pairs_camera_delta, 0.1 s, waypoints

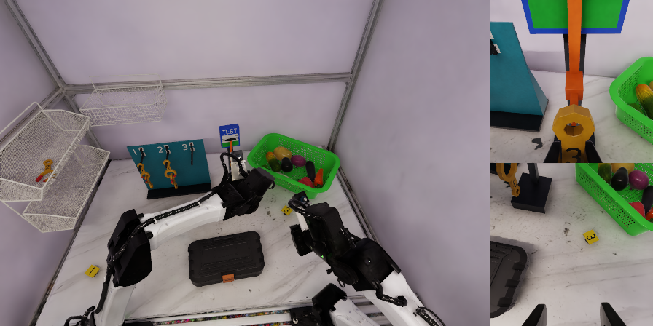R 156 180 655, -18 -4 98, 92 -35 16, 42. L -33 33 793, -24 -43 87, 97 -17 18, 15. Camera 822, -1 -70 -72

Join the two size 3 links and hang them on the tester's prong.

R: position x=+1 y=+0 z=+0 rotation rx=+0.1 ry=+0.5 rz=+0.2 grip=+1 | L: position x=-4 y=-14 z=+8 rotation rx=+9.6 ry=-2.3 rz=+2.7 grip=-15
